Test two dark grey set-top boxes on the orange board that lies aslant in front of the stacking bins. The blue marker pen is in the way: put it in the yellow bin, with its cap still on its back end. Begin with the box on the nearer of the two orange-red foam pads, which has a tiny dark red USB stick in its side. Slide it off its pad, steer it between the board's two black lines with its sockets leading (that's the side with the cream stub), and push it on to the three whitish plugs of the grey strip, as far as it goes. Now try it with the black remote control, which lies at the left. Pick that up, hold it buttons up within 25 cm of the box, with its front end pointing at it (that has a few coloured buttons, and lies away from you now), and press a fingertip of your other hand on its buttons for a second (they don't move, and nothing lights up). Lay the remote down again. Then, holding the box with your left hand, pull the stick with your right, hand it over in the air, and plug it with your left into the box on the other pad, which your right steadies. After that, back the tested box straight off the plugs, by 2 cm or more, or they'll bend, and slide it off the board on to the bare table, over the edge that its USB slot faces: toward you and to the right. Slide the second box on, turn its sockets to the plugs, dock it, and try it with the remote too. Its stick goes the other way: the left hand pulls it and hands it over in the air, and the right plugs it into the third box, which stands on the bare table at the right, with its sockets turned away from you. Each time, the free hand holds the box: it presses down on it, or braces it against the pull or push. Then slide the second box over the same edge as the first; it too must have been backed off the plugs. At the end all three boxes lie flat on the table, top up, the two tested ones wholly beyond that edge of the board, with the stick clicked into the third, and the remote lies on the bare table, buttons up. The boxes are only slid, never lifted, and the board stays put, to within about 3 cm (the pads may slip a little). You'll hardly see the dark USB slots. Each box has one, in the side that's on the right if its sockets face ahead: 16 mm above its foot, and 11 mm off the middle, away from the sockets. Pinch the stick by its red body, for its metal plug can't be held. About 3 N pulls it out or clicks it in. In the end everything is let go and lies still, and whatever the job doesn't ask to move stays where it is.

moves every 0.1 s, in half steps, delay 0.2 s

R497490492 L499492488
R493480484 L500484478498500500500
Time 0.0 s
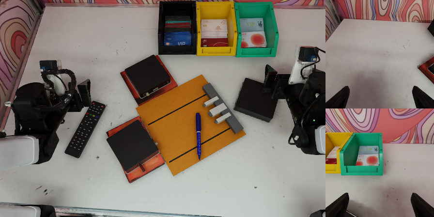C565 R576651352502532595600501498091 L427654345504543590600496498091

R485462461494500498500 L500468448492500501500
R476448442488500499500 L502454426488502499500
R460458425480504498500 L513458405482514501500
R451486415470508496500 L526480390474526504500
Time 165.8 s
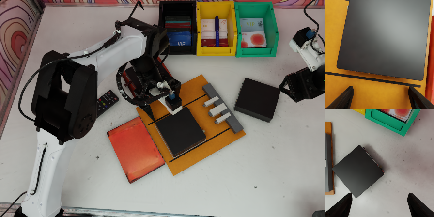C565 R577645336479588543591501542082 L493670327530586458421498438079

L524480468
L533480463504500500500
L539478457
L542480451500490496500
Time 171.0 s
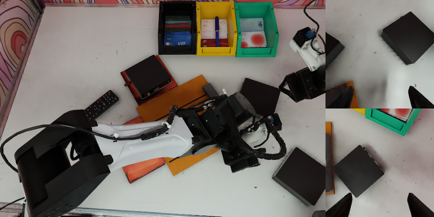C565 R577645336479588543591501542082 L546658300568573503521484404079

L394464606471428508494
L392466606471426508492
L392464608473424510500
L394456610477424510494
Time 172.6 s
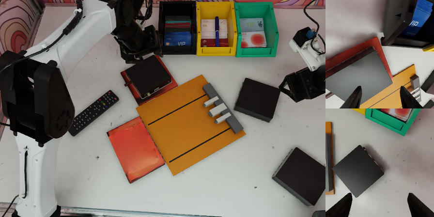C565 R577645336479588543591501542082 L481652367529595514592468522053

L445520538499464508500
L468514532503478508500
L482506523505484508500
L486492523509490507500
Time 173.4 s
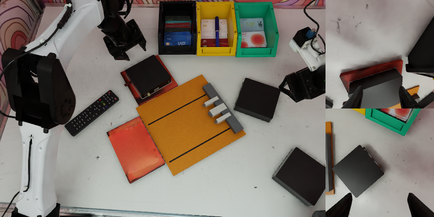C565 R577645336479588543591501542082 L471657370525596511587473542051

L491490515508496503500
L495490510506498502500
L496490506
L498490504
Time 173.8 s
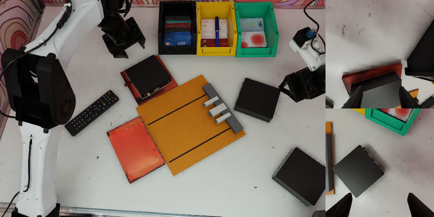C565 R577645336479588543591501542082 L470657372522596515586474543051

L500492502
L502492502
L502492500
L502492500
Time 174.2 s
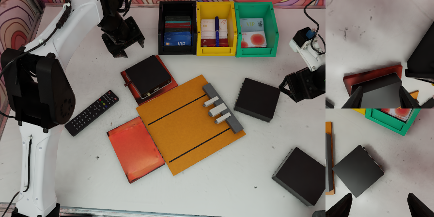C565 R577645336479588543591501542082 L470657373522596515586473543051

L502492500
L502492500
L502492500
L502492500
L500492500
L500494500
L500494500
L500494500
L500494500
L500494500
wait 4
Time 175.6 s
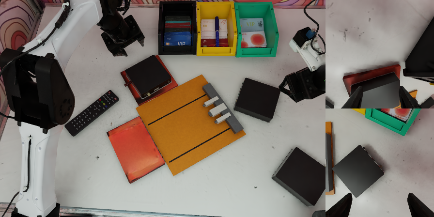C565 R577645336479588543591501542082 L470656373522596516586473543051

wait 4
L500512498
L500522498496500502500
L500522498
L500520498
L500520498
L502520498
L502520498
L502520498
L502520498
L500520498
L500520498
L502520498
L502518498
L500518498
L498514500
L500508500
hold
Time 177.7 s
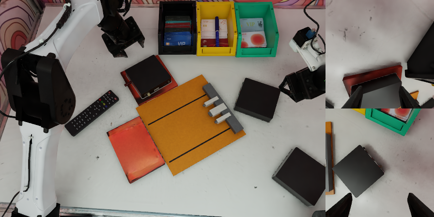C565 R577645336479588543591501542082 L470658373522597515586474543051

hold
hold
R494502494500502502500 L502508494498500500500
R487502489498502504500 L505518488494500500500
R483502483496504506496 L505534486490500503500
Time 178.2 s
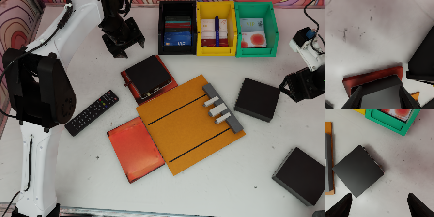C565 R577645336479588543591501542082 L470658373522597515586474543051

R478502478495506508500 L505546488488498503500
R463506465491508513491 L505548490488498503500
R452510451487512517493 L505542492490498503500
R443514442483512519490 L509520489494500502500
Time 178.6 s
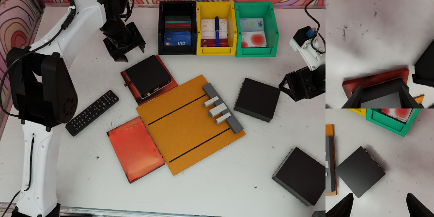C565 R575644335478587544592503540075 L470665371520597510587478544051

R443512440484514521493 L513502485496500500500
R439512438482516523489 L522494478494500498500
R437514435482516525492 L528494472492500497500
R435514433480518526489 L531492458488500495500
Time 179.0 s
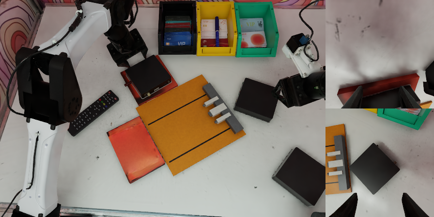C565 R567644328474587541593511535062 L471668370518598507587480545051

R435514433480518528493 L536492441481504491500
R435514435480518528489 L545490426473506488500
R437514435480518528492 L555486410465508485500
R435514437480518526488 L564486393459510483500
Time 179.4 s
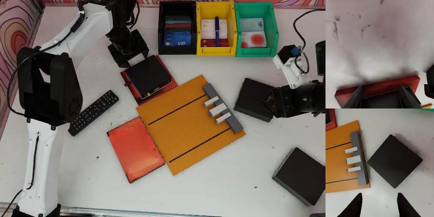C565 R558644320468587537593523528048 L471669370518598508586480547051

R435512439480518526492 L573486376453510484500
R437512441480520526489 L582488365449512484500
R439512442480520526493 L591488355445512484500
R440512444482520525489 L593490345441512484500
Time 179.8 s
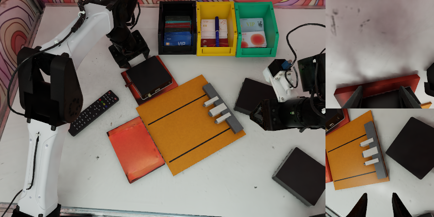C565 R548645311461586533592534519034 L472668368519598506586481547051

R438510447482520525492 L583492347443512486500
R440510450484520525490 L568494359445508490500
R445508456484520525494 L556496369447506494500
R449508460486518523490 L552496364446504502500
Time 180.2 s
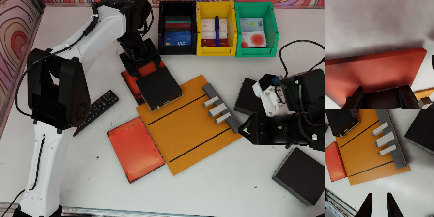C565 R539646301455584529589545510020 L482668357522597492588483545051

R449508462488516521493 L551496358446506506500
R453508465489514519494 L555498355449506510500
R462508473491514517500 L549498374459504509500
R468508480493516515500 L532498395467500509500
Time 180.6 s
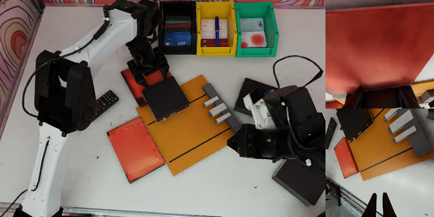C565 R530646294448581526585553502009 L490668345520596479590491543051

R470508480495514512500 L521496410475498508500
R475508486497512510500 L522486420480498505500
R481506491497510508500 L530478423486498503500
R486506497498510506493 L531478427488500501500
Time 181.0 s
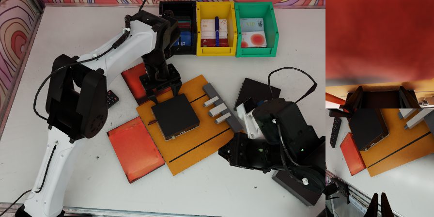C565 R526646290444579525581558497007 L494670334515594470591499541051

R486508495498508506493 L527478436490500499500
R490508497500506504500 L519478454490498497500
R496508500 L510478467492496497500
R496510506 L504464476490496499500
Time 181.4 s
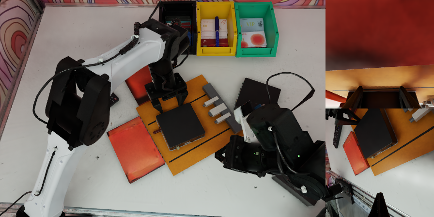C565 R523646288443578525580560493000 L498670328513594469592501540051

R495514510 L502450480490496499500
R493518513 L503424490492500495500
R491522515 L500406500495502492500
R490526521 L496418500506522479490
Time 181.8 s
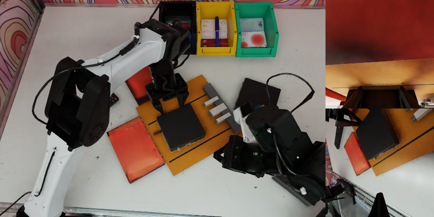C565 R523646289443578526579561492000 L499667328514594469592500540051

R488528525 L492442495514542469490
R486530529 L483458487523556458485
R484528533 L490450499534564447490
R484528533 L496446502542568439485
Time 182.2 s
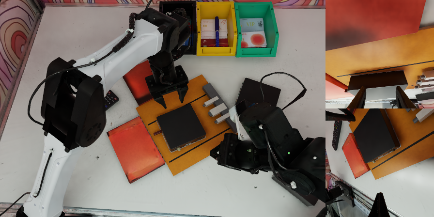C565 R521650292444579525580560491000 L498663328518594470596490526037

R484526531504498504500 L507446508545572432490
R484522527506498504500 L506456502545574432485
R486520521506496504500 L508460499545574432490
R487520517506496504500 L506464500543572435488
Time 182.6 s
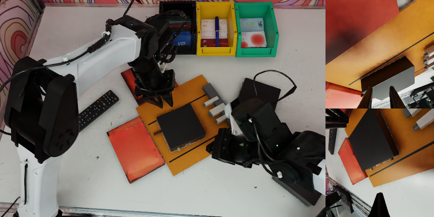C565 R520654296445579526580559490000 L494660327534591477593464493019

R489520515504498504500 L506462500543568435493
R493522511 L508464503540558441491
R496522506 L510466499534548447500
R500520502 L514470501525534460500
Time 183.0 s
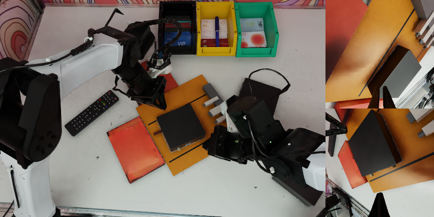C565 R518656298444579526580560491000 L492662326549584477575446461000

R500520500 L516476501518522471500
R500518500 L516472501512514477500
R502516500 L512472499509508481500
R502514500 L510470497505504486500
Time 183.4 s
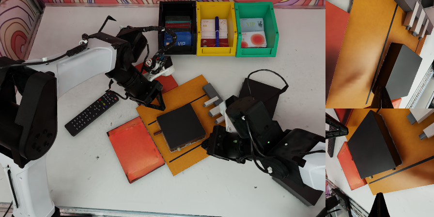C565 R518657298444578527579560491000 L492663327555580478562442447000

R502514498 L508470497503504488500
R502514498 L508468497503502488500
R502514498 L508468497501502488500
R502510498 L506470498501502490500
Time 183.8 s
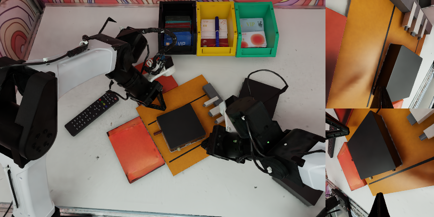C565 R517657299444578527579560491000 L493663327556580478561442446000

R500504500 L504474498501502492500
L502482498
L502492498
L500498498
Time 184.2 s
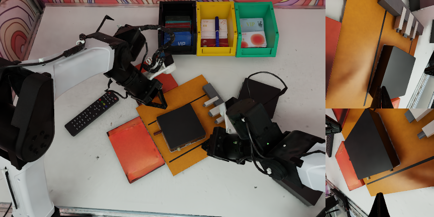C565 R518659298443578527579561492000 L494660327560577478557440444000

hold
hold
hold
hold
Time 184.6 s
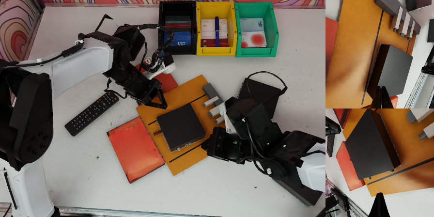C565 R518659298443578527579561492000 L494659326560577477557439445000

hold
L500500504
hold
hold
hold
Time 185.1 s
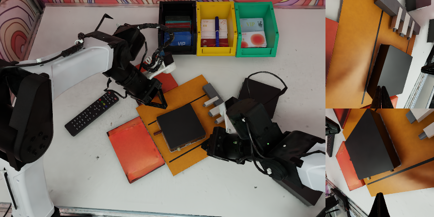C565 R518659298443578527579561492000 L494659326560577477557439445000

hold
R496510506 L496514506
R491522511502500500500 L495526510
R491538513 L495544510
R491546511 L497564508
R491534511 L500568504
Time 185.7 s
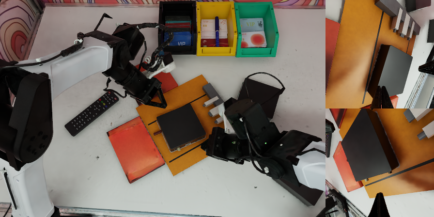C565 R518663299444579526580559491000 L493659327560577478557439445000

R489520513506500506500 L500564496
R486500521509500507500 L499550490
R484494523506500506500 L501538484
R486492521504498504500 L502532480
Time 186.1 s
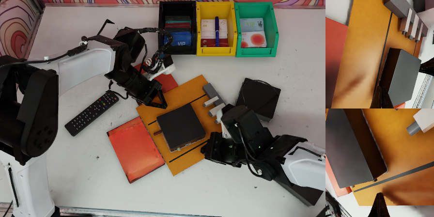C565 R518669299445579525580559491000 L493665329561577479557440444000

R486490521 L504530476
R486482529506498506500 L500526472
R488480533506498506500 L498522468
R491478535506498506500 L495516464
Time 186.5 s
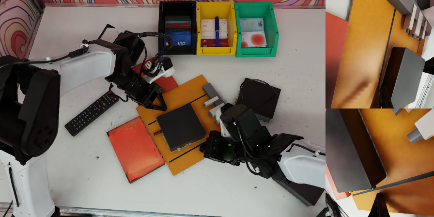C565 R517670300445579525580559491000 L493667327561577479557440444000

R491478535506498504500 L497506466
R494480531 L498496468
R498484528 L495498464
R500484532 L495500458
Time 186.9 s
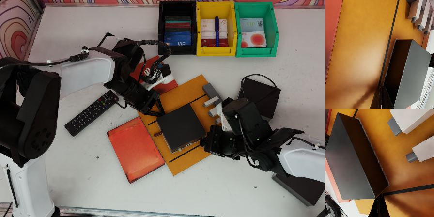C565 R518669304444579526580559491000 L491669324560577479557440444000

R503484534 L492502452
R501484538 L491504440
R499484538504498504500 L491504432
R495484542 L497504430
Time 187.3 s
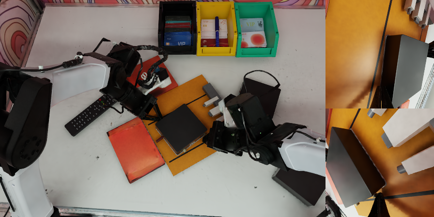C565 R520669307444579526580559490000 L490668319560577479557440444000

R493486545504496504500 L503504434
R486486551504496504500 L506504443
R478486558504496504500 L508504447
R470486552502496504500 L510506453
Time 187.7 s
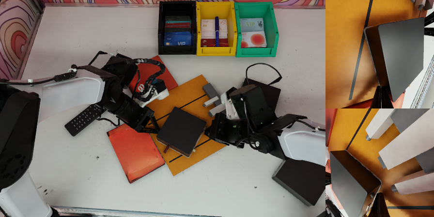C565 R521670313445579527580559490000 L489668309560577478557440444000

R463486547502496504500 L513504457
R463486535502496504500 L517504465
R460488529502496504500 L520504468
R462488525 L520506474
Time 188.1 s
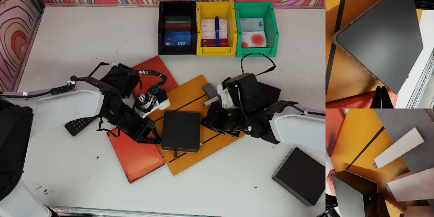C565 R519670320445579527580559490000 L490668302559577477557439445000

R461488521 L520506478
R463488517 L521506484
R465490515 L521504488
R467490513 L519504493504496500500
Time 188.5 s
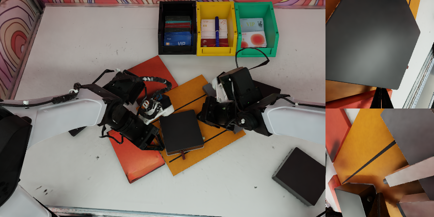C565 R516670324444578528580560491000 L492668298559577476557439445000

R469492510 L517504493506496500500
R472490506 L512506497506496500500
R476492502 L508506501506496500500
R488488507 L494504494506496500500
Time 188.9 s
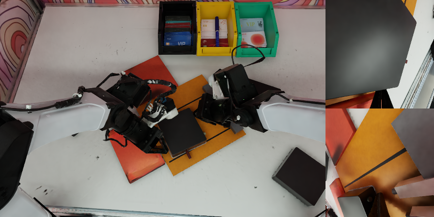C565 R514670326444578528580560491000 L494668296560577476557438445000

R499484514 L483502483506498500500
R505456516 L469490482516498499514
R507430516 L459482483524500500509
R513408491499502514500 L467484513552502498520
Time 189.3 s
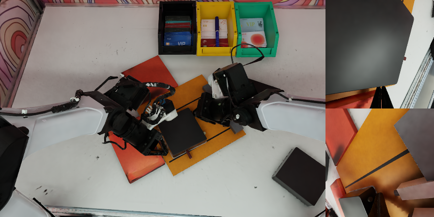C565 R514669326444578527579560491000 L493667294561576477556439445002

R516390467500506524500 L479492542576504498512
R521392436499512538500 L488500555588506497524
R528412418493518545500 L495500561592506497517
R527434412490520547500 L496500554590506497524
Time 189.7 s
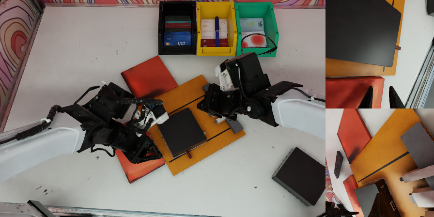C565 R517655324438572531574567490000 L488663295563578497554454429029

R520436422492520549500 L496496550586506498515
R512436441497516546500 L495496546574504498517
R507438453501514542500 L497494546564502497509
R502448470503510534500 L503498540548500496505
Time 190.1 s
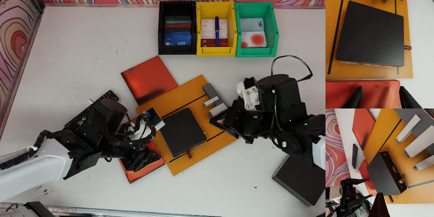C565 R524648309428561534557579479000 L486665298563575520549481415056

R498456480502506526500 L504504532536500497500
R495466492501504518500 L506500526526500498500
R494474500501502512500 L504502520518498499500
R494480502503500508500 L501502514514498499500
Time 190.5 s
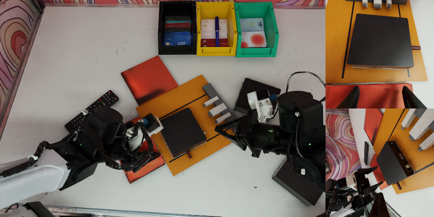C565 R525643304423551538546586477000 L486665302564570531548494412061

R496484502502500506500 L501504510510496499500
R496484502504500506500 L499506508508496499500
R496484502504500506500 L499506508508496501500
R496486502504500506500 L500504506506498500500
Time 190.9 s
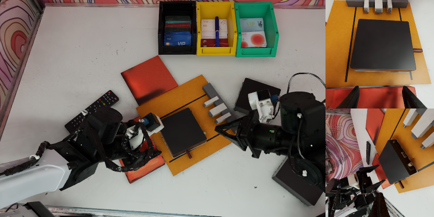C565 R525643304422551538545586476000 L486665303565569533548497412061

R496488502 L503500508506498500500
R498494502 L502496506
L502498504
hold
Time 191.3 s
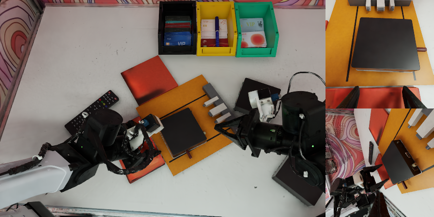C565 R524641305421548539543588478000 L486666304564568535549499413061

hold
hold
hold
hold
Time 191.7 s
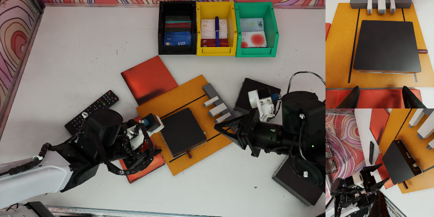C565 R524641305421548539542588478000 L486666304564568536549500413061

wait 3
L506504498498502500500
L512508499500504500500
L520510500500506500500
L527506506502508498500
L531498508504504496500
L533500506
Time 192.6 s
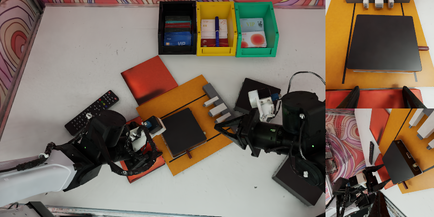C565 R524641305421548539542588478000 L488668303564569534547500412061

L533498506500488498500
L533494508500474500500
L535492513498470498500
L536490523500468498500
